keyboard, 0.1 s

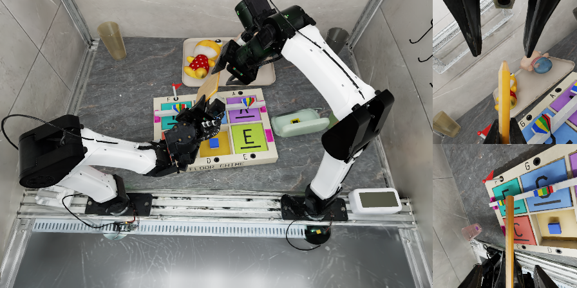R 19 556 496, -57 81 14, 78 59 -23, 49. L -31 614 454, 25 3 97, 79 57 -22, 8. Camera 840, 0 89 45, 100 -1 0

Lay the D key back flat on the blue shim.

R> a2 f3 w1 L> x8
